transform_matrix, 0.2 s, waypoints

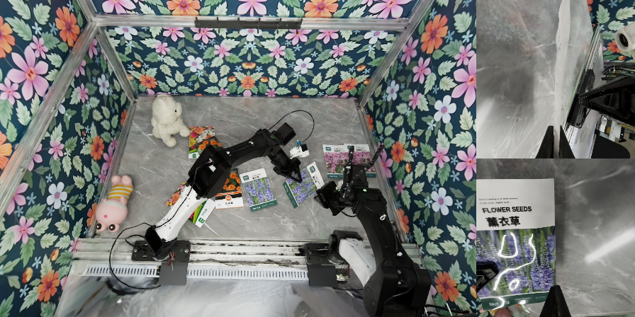R 181 -251 86, 33 37 -87, -72 -50 -48, 0. L 251 -191 90, -47 -68 -57, -45 -37 81, 4. Camera -150 37 948, 50 0 -87, 2 -100 0
right matrix: 0.611 -0.720 0.329 0.181 -0.786 -0.500 0.365 -0.251 -0.099 -0.482 -0.871 0.086; gripper: 0.000
left matrix: 0.758 -0.451 -0.471 0.251 -0.639 -0.369 -0.675 -0.191 0.131 0.813 -0.568 0.090; gripper: 0.004

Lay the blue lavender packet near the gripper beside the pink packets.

right matrix: 0.612 -0.717 0.333 0.182 -0.785 -0.498 0.369 -0.251 -0.099 -0.488 -0.868 0.087
left matrix: 0.755 -0.463 -0.464 0.253 -0.637 -0.352 -0.685 -0.193 0.153 0.813 -0.561 0.097; gripper: 0.000
